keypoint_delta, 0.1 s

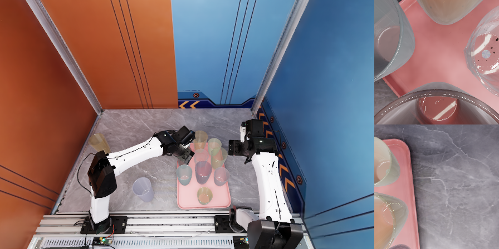R 245 661 399, 4 88 48, 100 0 -8, 93. L -26 752 431, 24 91 33, 79 2 -62, 83. Camera 880, -1 77 64, 100 1 0

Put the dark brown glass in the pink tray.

R500500500496500500505500500 L495503496498493514522497497
